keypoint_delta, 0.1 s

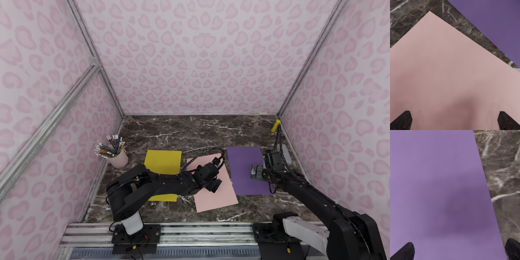R 357 782 374, 10 86 50, 98 0 -18, 88. L 91 794 360, 41 74 53, 78 1 -63, 88. Camera 847, 1 76 65, 100 -1 0

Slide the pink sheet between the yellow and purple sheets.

R500500500 L501503501503500495497501502
